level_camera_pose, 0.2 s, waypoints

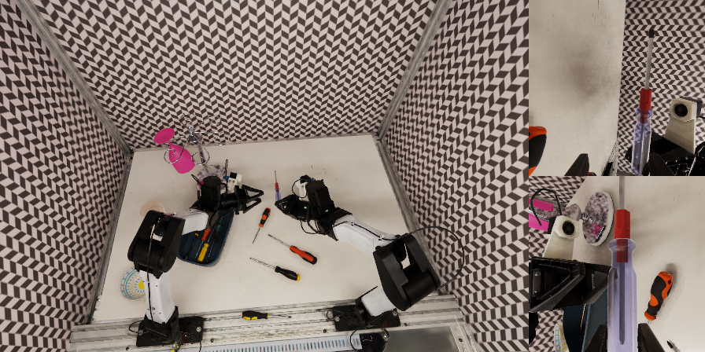R 32 865 447, -73 53 44, 60 80 4, 20. L -44 882 490, 93 24 29, 22 -97 8, 44. Camera 993, -2 84 55, 100 3 0
R508716362427553544560580504020 L489720373593524529522403508044

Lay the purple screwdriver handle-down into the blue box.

R508716362427553544560580504000 L492716375595516528516401504045
